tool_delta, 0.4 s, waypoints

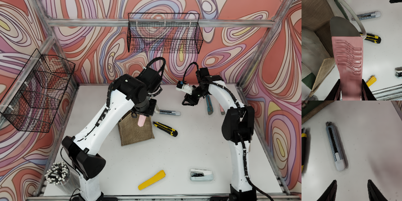R 201 780 636, -46 86 22, 41 -1 91, 50. L -27 599 433, 7 93 35, 96 3 -28, 30. Camera 888, 0 77 63, 100 0 0

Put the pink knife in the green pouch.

R518471536516502484501 L534462497500505503470
